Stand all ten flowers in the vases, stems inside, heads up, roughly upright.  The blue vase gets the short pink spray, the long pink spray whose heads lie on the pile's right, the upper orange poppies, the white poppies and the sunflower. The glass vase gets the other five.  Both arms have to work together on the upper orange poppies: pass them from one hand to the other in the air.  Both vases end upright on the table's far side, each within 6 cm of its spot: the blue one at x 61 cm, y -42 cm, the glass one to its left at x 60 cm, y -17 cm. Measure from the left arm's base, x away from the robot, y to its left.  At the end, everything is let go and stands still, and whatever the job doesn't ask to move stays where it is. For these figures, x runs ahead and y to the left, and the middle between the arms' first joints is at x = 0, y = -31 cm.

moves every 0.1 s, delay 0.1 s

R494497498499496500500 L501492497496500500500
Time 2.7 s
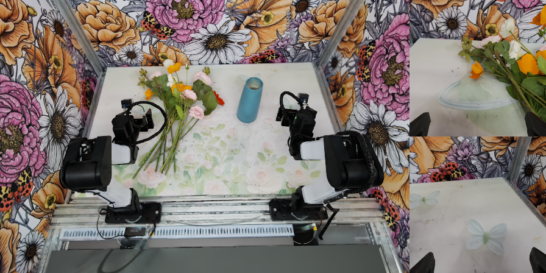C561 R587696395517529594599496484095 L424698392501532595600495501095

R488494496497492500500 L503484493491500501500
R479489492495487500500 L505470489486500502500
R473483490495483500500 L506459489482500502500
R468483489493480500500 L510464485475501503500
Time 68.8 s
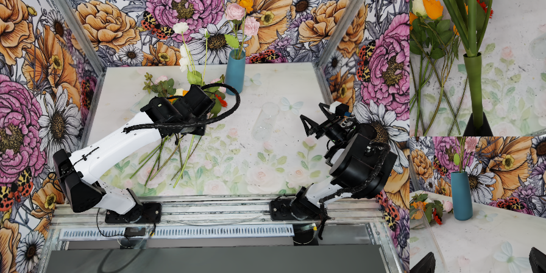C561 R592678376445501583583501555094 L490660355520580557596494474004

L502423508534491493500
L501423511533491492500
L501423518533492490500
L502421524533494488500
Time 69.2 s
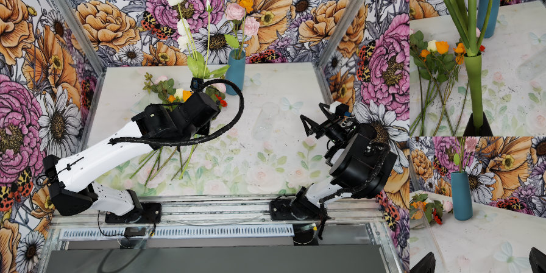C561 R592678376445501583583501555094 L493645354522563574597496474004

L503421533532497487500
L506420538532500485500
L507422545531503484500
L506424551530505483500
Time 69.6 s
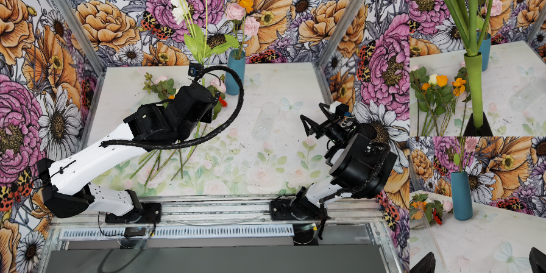C561 R592678376445501583583501555094 L496628364529540587595492471004

L510428551528509483500
L514430550528511483500
L519432549528513484500
L520430549528514484500
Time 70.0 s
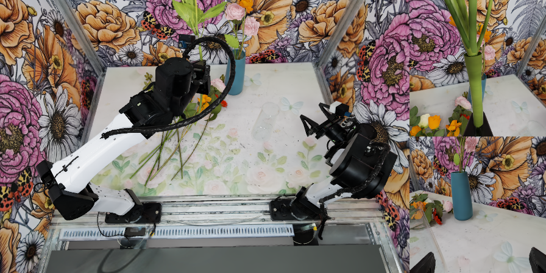C561 R592678376445501583583501555094 L497615381538518591592487464004

L518422546530515482500
L511428527526511484500
L509425524527511483500
L511433525526510484500
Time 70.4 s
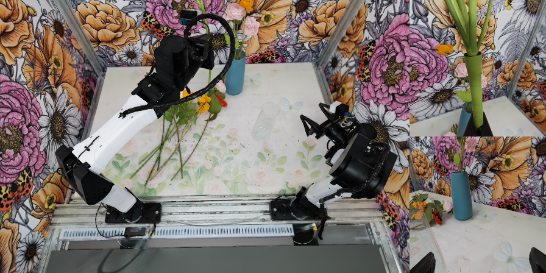C561 R592678376445501583583501555094 L503603395550496586585484450004

L512437534526509484500
L509451533523506486500
L513465529520505488500
L514471527519504488500
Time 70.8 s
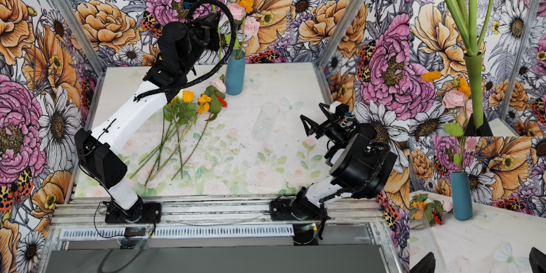C561 R592678376445501583583501555094 L508599407554483582581484443004

L510472523518502488500
L509478524516501489500
L508482523515500489500
L504479518514499490500
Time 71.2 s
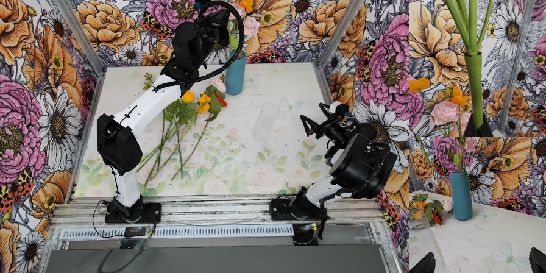C561 R592678376445501583583501555094 L516603417556474579578485440004

L502483515513499490500
L501484512512499491500
L500483510512499491500
L497480506510499492500
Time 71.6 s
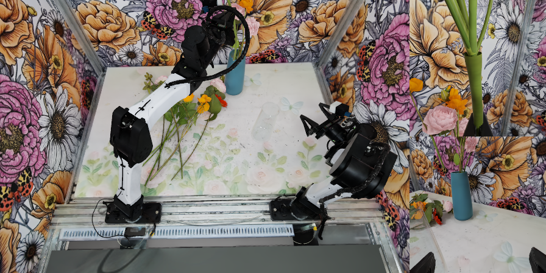C561 R592678376445501583583501555094 L520607422555470578578486439004

L496481504509499493500
L496479503509499493500
L496479503509499493500
L497482503509499493500
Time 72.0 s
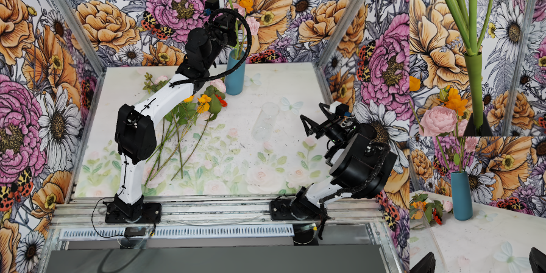C561 R592678376445501583583501555094 L521609424555468577578486439004

L497485503508499494500
L497485503508499494500
L497484503508499494500
L496481502508499494500
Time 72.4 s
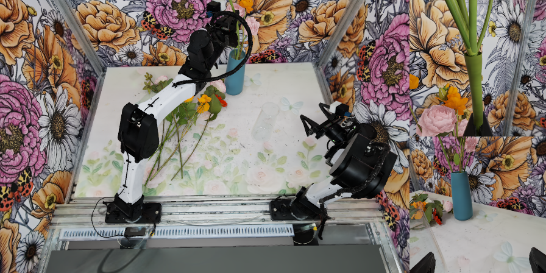C561 R592678376445501583583501555094 L522612426555468577578486439004

L495478500508499494500
L494477499507499494500
L494477498507499494500
L494478499507499494500
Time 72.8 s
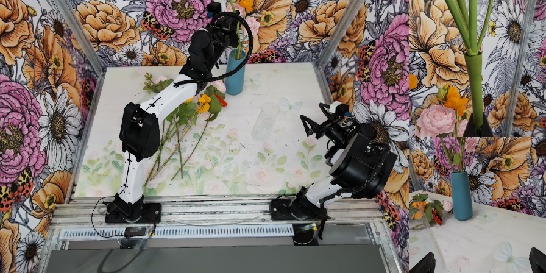C561 R592678376445501583583501555094 L522612426555467577578486439004

L493479499507499494500
L494482498506499495500
L495488499504499496500
L496494501
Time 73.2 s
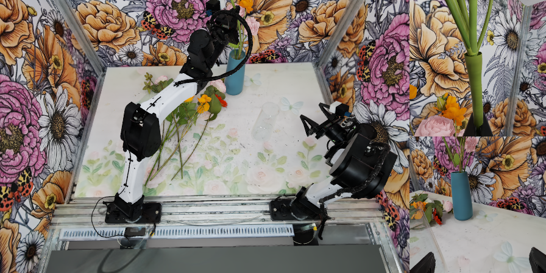C561 R592678376445501583583501555094 L522607425553460575577486438004

L497499502
L499503503
L499504503
L499504503
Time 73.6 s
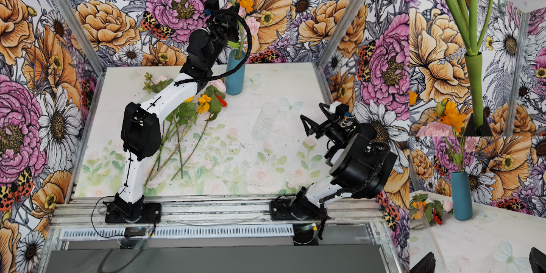C561 R592678376445501583583501555094 L522606425552459574577486438004

L499503502
L499502501
hold
hold
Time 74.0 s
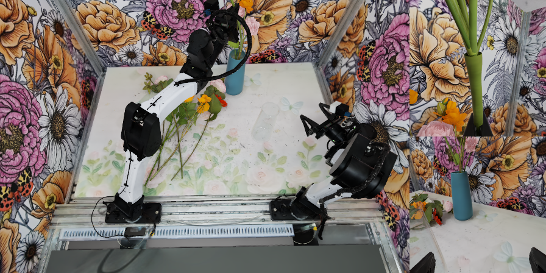C561 R592678376445501583583501555094 L521606426552459575577486438004

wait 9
L500514504500502502500
L500526508500505502500
L501538512501508503500
L503543513502511503500
L506533507503510502500
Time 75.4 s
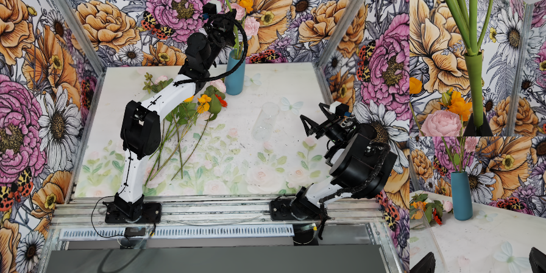C561 R592678376445501583583501555094 L520618431557463574575487436004

L511531507502511502500
L513527506503512502500
L512517503504510501500
L511519507503509502500
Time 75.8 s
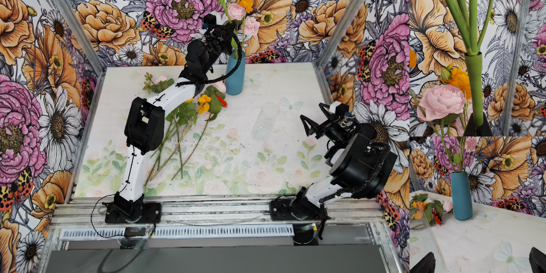C561 R592678376445501583583501555094 L522631435564469570570488430004

L512516508503509502500
L511505505504508501500
L514515508500508503500
L517522510497508505500
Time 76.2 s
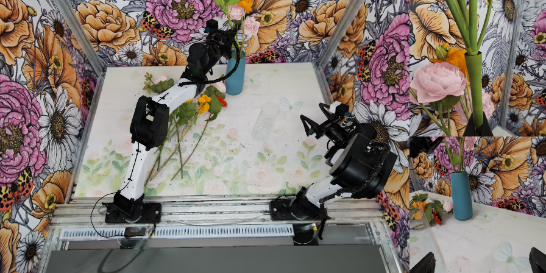C561 R592678376445501583583501555094 L525637438568470567567489427004

L514517508498507504500
L516524509494507506500
L516529511492507508500
L514523509493506507500
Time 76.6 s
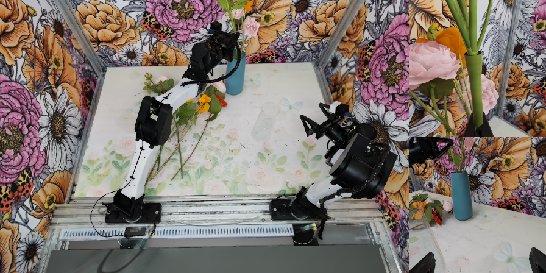C561 R592678376445501583583501555094 L528644442573478564563489424004

L514525508492506508500
L513525506492506509500
L511518504494505507500
L509518503494505507500
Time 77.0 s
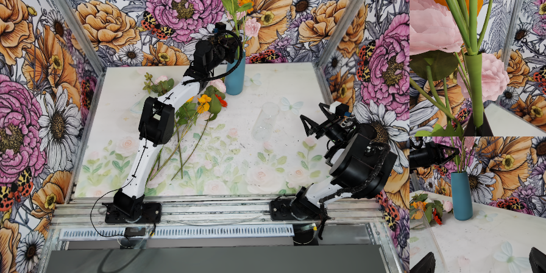C561 R592678376445501583583501555094 L531651445577489563561485422004

L508518502495504507500
L508516502495504507500
L507512501497504505500
L507510500498504505500
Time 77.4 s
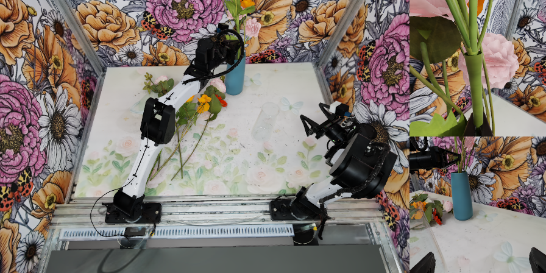C561 R592678376445501583583501555094 L533656446579497561560483422004

L507511500498504505500
L507513500497503505500
L507516501496503505500
L507518501496503505500
